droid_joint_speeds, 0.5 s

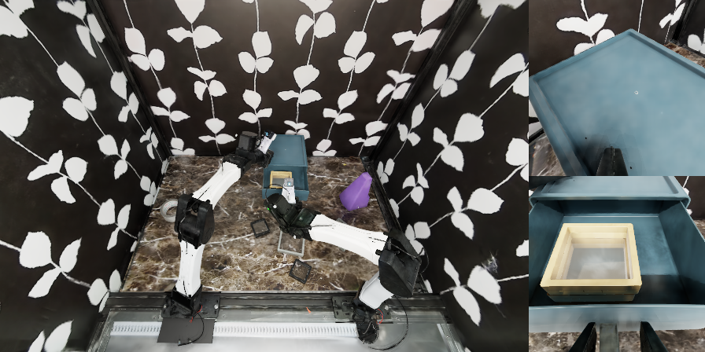R joints 54 95 69 -21 48 36, 348 -41 194, 87 -7 -49, -7 -100 2, 36. L joints -22 122 111 -18 16 10, 551 19 236, 65 -59 -47, -67 -74 1, 0. Camera -113 52 907, 62 -1 -78, 0 -100 1

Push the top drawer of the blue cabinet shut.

[-0.30, 0.36, 0.29, 0.38, -0.19, -0.34, 0.63, 0.00, 0.00, 0.00, 0.00, 0.00, 0.00, 1.00]
